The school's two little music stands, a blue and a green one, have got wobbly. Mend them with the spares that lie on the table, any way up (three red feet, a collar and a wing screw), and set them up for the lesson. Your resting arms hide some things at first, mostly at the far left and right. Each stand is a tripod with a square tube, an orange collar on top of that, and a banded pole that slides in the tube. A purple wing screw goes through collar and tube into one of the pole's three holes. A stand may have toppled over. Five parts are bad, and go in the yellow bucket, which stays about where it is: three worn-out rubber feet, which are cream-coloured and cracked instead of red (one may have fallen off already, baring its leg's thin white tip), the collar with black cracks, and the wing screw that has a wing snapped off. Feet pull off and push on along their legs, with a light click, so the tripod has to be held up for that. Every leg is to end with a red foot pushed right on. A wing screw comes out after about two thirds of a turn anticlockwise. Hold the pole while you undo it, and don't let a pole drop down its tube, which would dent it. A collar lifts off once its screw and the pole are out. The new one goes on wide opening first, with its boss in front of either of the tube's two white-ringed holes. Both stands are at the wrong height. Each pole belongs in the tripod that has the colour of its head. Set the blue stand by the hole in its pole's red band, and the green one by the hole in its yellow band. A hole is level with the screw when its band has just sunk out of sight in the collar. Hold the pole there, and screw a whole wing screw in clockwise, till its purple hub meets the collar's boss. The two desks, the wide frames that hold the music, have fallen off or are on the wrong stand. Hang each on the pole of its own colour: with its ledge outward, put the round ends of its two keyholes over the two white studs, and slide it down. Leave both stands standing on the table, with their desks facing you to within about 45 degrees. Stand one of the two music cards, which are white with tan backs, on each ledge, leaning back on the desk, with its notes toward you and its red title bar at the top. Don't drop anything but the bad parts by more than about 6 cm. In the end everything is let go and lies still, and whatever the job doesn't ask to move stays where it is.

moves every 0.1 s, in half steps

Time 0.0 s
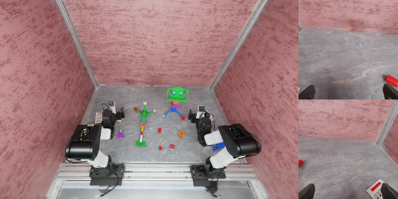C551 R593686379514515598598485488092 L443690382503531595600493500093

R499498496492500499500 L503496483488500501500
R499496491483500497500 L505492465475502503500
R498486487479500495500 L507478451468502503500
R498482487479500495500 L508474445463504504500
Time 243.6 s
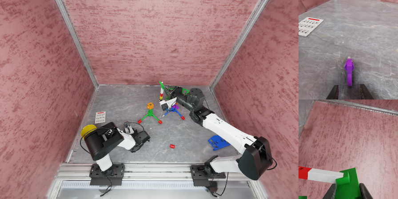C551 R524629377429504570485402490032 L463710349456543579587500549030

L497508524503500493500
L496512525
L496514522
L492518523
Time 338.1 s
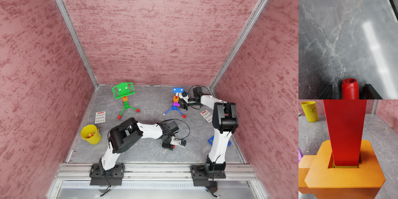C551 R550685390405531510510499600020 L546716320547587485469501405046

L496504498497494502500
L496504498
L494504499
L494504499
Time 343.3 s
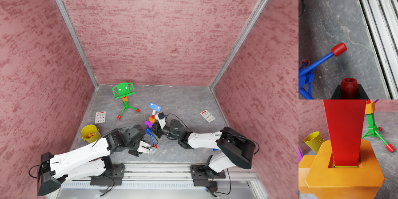C551 R503679342413524544550534580020 L497683308550586511474527407021

R498412526524512530490 L443508513473504480490
R497428520520508525490 L456506507478506483490
R495440513517504520490 L456504504479508481490
R493450507514502517490 L453504506478508479490
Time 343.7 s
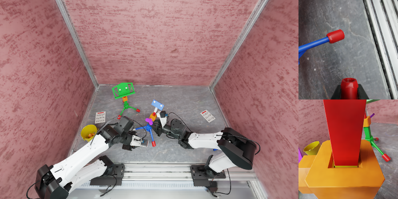C551 R503674345414516549551533580020 L488685314555583504481518403021

R493458505510500515490 L457506506480504482490
R494468502508500511490 L456508504480506482490
R495476503506500508490 L455506502482508481490
R496486501 L454504511480504482490
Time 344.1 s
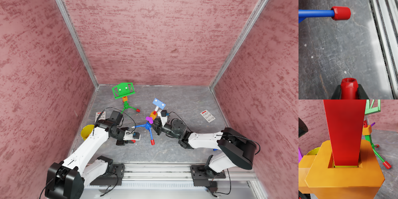C551 R502669345414509550550532581020 L478689319559581498488506401021

R498494501 L453500516482504481490
L453490523487506478490
R500504500 L449490531487502478490
R500506500 L462486539485500479490
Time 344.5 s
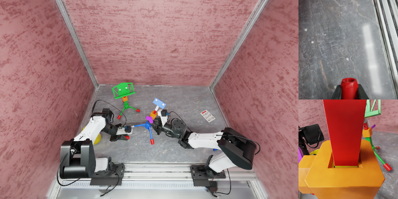C551 R502669345414508550550532581020 L468693326564576490491495401021

R500504500 L480480541486498480490
R500504500 L492474540485496482490
R500504500 L500474524490494485490
R500504500 L507472517486492488490
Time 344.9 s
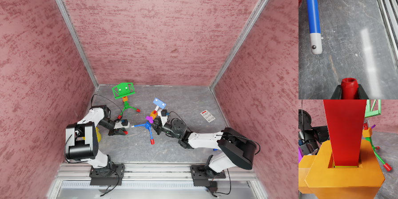C551 R502669345414508550550532581020 L465693333568572487491490401021

R500504500 L512470514485490489490
R500504500 L513470518485490489490
R500504500 L515472514483488490490
R500504500 L513472508483488490490
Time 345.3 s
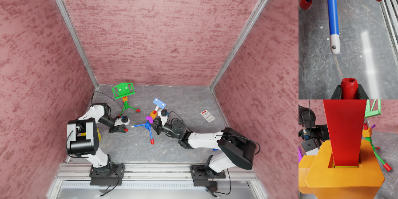C551 R502669345414508550550532581020 L465692337569571487494488401021

R500504500 L515472507483488490490
R500504500 L515472507483490490490
R500504500 L515474507481490491490
R500504500 L514474502484492492490
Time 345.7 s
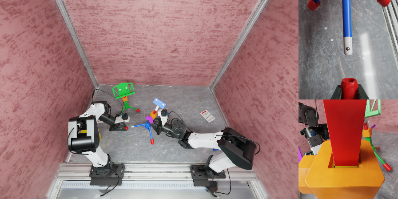C551 R502669345414508550550532581020 L465691340571569487497484401021

L513476498487492492490
R500504500 L513476491488494494490
R500504500 L512478489490494493490
L512478489490496493490
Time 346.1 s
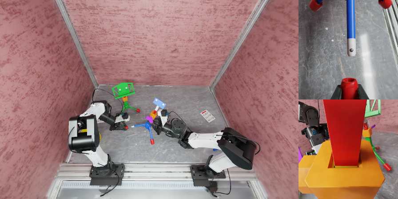C551 R502669345414508550550532581020 L466691341571569486498483402021

L510478490490496493490
L510480493491496494490
L507486495495498496490
R500504500 L504492495
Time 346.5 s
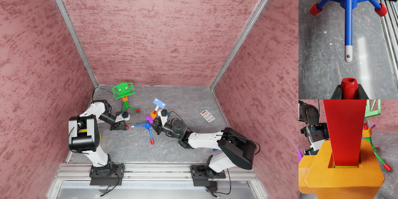C551 R502669345414508550550532581020 L467689340573566485499479402020

L500496497
hold
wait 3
L505498504
L511496505
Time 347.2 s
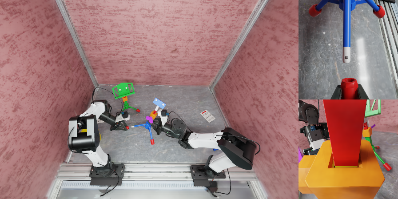C551 R502669345414508550550532581020 L467688339573566484499477403020

L513496505
L515494507
L515494511504500502490
L514494512
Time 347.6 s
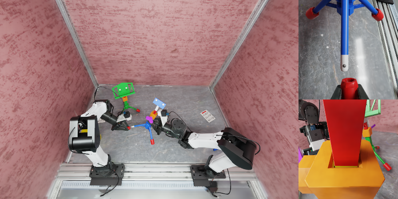C551 R502669345414508550550532581020 L470688339573566482498476403020

L509496513
L504498509
L501500509506498501490
L501500509506500501490
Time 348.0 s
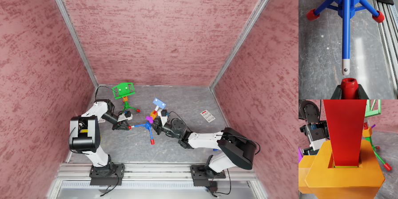C551 R502669345414508550550532581020 L470687339573566482498475403020

L501500509506500501490
L501500509506500501490
L499500508506500501490
L499500506
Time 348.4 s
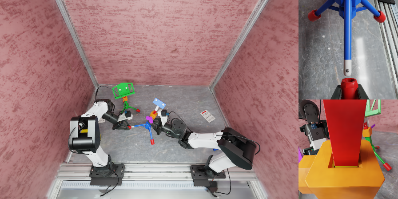C551 R502669345414509550550532581020 L471687340572567483498477403020

hold
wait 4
L502500499
L504500499
L507498500
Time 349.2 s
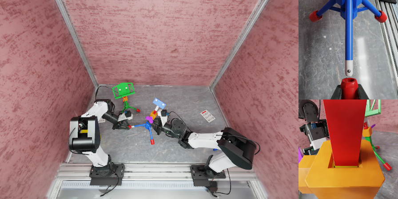C551 R502669345414509550550532581020 L471687340572567484498478402020

L510498500
L510498500500500503490
L508498501
L506498501
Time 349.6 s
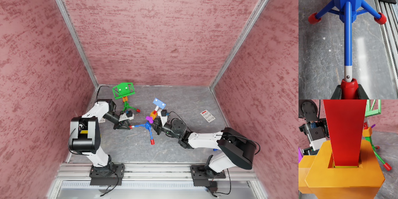C551 R502669345414509550550532581020 L472687340572568483498478402020

hold
hold
hold
L503500500
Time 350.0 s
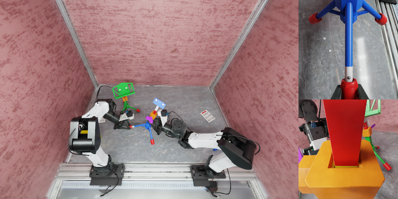C551 R502669345414509550550532581020 L473687340572568484498478402020

L507498500
L513496501
L516496501
L511496502
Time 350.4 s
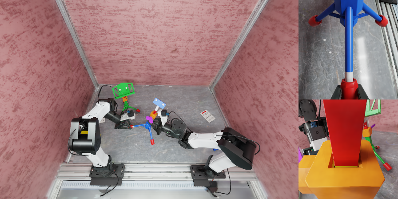C551 R502669345414509550550532580020 L474686341571568483498478402020

L507498500
hold
hold
hold
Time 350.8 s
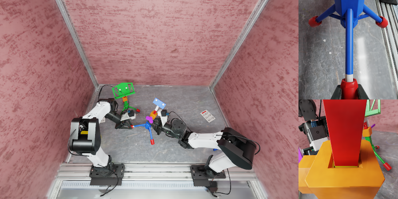C551 R502669345414509550550532580020 L475686341571568484499478402020

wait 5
R495504493499496498490 L510492500501500494490
R491508487498492497490 L521484502500502490490
R487510482498490497490 L528476502502502486490
R485514479495488496490 L534470503500500483490
R483516475495486496490 L535468505502500482490
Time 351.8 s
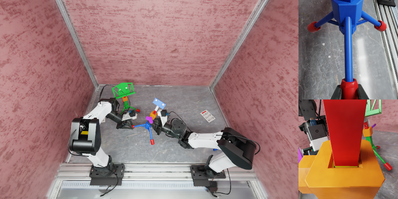C551 R502669345413509549549532581020 L477685340572567483497478402020

R479520471494484495490 L539464507501500480490
R480520472494484495490 L539464507503500480490
R479520471494484495490 L538464505502502479490
R484516477495488496490 L530472504503502483490
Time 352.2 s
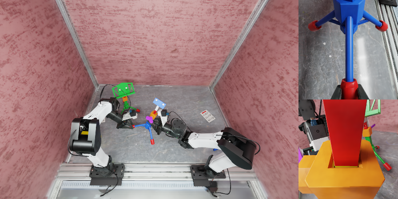C551 R502669346414509550550532581020 L477685341571568483498478402020

R487512482498490497490 L523476501502502486490
R490510485498492497490 L520480501502502489490
R490510485498492497490 L520480501502502489490
R492508489498494497490 L516486501501502492490
R495504493499496498490 L510490500501502494490
R498502497499498498490 L507494500500502497490
R501500502500500500490 L503498500500502500490
L503498500
L504498499
L504498499
L504498499
L504498499
L504496499
L503496500
L503496500
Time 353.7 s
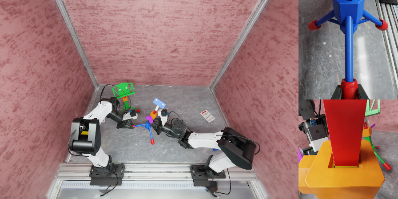C551 R502669346414509550550532580020 L477686341570569483498479402020

L503496500
L503498498
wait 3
L502498496497500500527
L503498498497500500527
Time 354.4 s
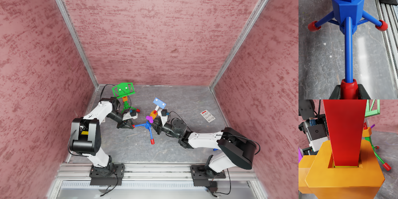C551 R502669346414509550550532581020 L478685341571568483497479402035

L500500497497500500523
L492506503
L488508504
L490508503
L475494506
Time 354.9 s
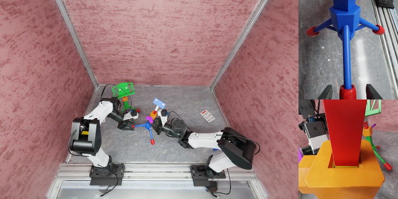C551 R502669345413509549549532581020 L479684340572567482496478403046

L460478509
L446464511
L445464505499502506500
L461482493496506505500
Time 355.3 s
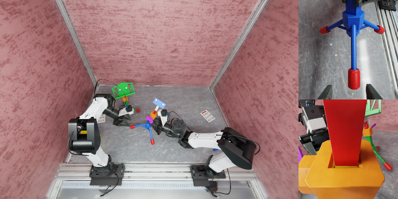C551 R502669345413509549549532581020 L472677344573567487500481402046

L477498485493508505500
R507514524506496491490 L490510483493508505500
R514530551511490480490 L492512489495506506500
R514532554512488479490 L493512493496504505500
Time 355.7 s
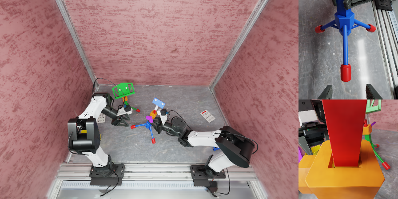C551 R503672350413512548549529582020 L471676343573567484498479402046

R521532561514488478490 L493512493497504507500
R524528552517482478490 L495510496
R518522539515478482490 L496506498
R524524542515478482490 L497504500
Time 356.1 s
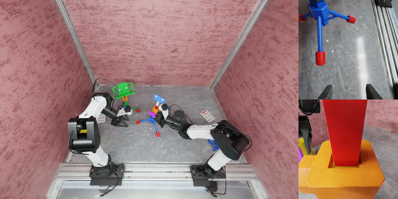C551 R509677361413518546549520585020 L470677342571569483497478402046

R531526544513480484490
R530526540511480485490
R539528541512482486490
R542528539512482486490
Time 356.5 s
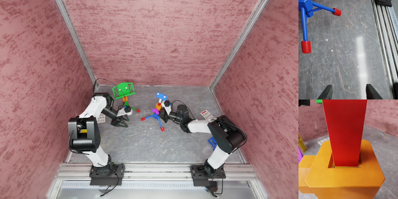C551 R516680371413521544547511588020 L470677342570569482497478403046

R541526534511482488490
R528518519507484490490
R524516510507486493490
R520516503504486495490
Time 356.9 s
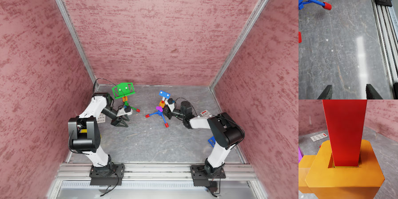C551 R522682377413522544546504589020 L470677343570569482497478403046

R521518505503486493490
R520516508501488494490
R519512506502490496490
R514512502500490497490
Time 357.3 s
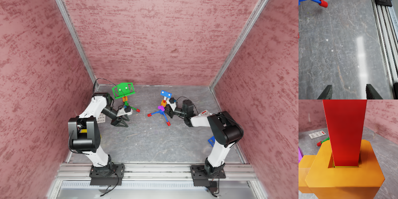C551 R526683380413522543545501589020 L470677343570569482497478403046

R510516497498490497490
R509514496498490497490
R510512497498490497490
R510512497498490497490
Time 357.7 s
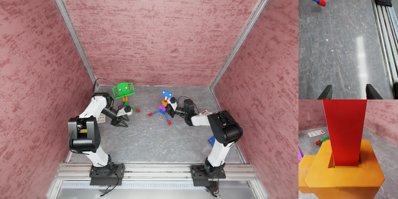C551 R528684382412522543544499590020 L470677343570569482497478403046

R507514495496492498490
R503516490493492497490
R499516488492492499490
R498514487492492499490
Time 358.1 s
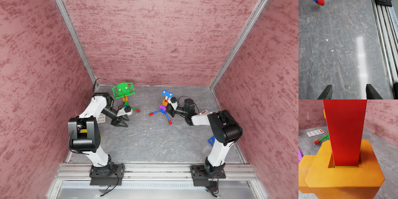C551 R528684382412522543544498590020 L470677343570569482497478403046

R498514487492492499490
R498514487493492497490
R499512488494492499490
R500510493494494499490
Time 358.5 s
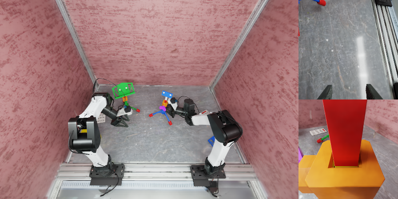C551 R528685381411523540541500591020 L470677343570569482497478403046

R502506496
hold
hold
hold
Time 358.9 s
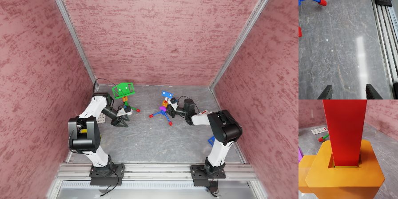C551 R528686381411524539540501592020 L470677343570569482497478403046

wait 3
R500506500
R500514500
R501520502
R501518502
R501514502
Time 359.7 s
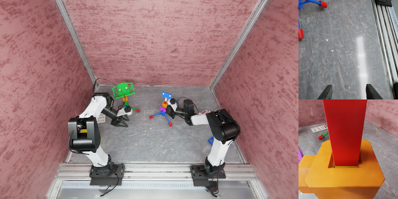C551 R528689381411525538540503592020 L470677343570569482497478403046

R500510500506502501490
R500512500508502501490
R502516499506502501490
R503516498
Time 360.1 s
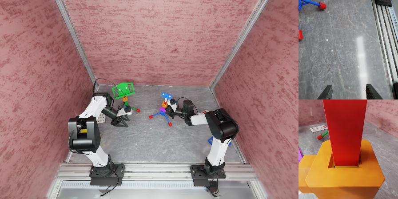C551 R528690382411524539540501592020 L470677343570569482497478403046

R504512495
R504508495
R504508495
R504508495
